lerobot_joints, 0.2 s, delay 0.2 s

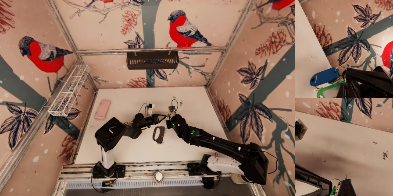R joints 50 66 40 -4 33 12, 294 -100 195, 88 20 -44, 26 -96 8, 2. L joints -39 108 40 74 35 -70, 292 -68 184, 26 -96 7, -40 -4 91, 2. Camera -125 49 899, 63 0 -77, -2 -100 -2
{"right_j1.pos": 49.9, "right_j2.pos": 66.1, "right_j3.pos": 40.0, "right_j4.pos": -4.1, "right_j5.pos": 33.4, "right_j6.pos": 12.2, "right_grip.pos": 2, "left_j1.pos": -39.5, "left_j2.pos": 107.9, "left_j3.pos": 40.4, "left_j4.pos": 73.8, "left_j5.pos": 35.5, "left_j6.pos": -69.7, "left_grip.pos": 2}

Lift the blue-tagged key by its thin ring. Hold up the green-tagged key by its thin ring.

{"right_j1.pos": 49.9, "right_j2.pos": 66.1, "right_j3.pos": 40.1, "right_j4.pos": -4.0, "right_j5.pos": 33.4, "right_j6.pos": 12.2, "right_grip.pos": 0, "left_j1.pos": -39.7, "left_j2.pos": 108.0, "left_j3.pos": 40.8, "left_j4.pos": 72.0, "left_j5.pos": 35.3, "left_j6.pos": -69.1, "left_grip.pos": 0}
